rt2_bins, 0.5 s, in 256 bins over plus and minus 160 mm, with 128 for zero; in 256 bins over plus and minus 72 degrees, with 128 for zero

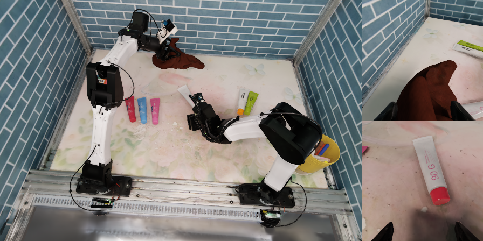R 320 -34 45, 73 28 -63, 37 -93 1, 69. L 562 75 191, 29 -85 -44, -94 -33 3, 59. Camera -180 18 830, 51 2 -86, 6 -100 2

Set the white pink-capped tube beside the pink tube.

0 150 131 128 128 128 137 64 128 128 128 128 128 128 169
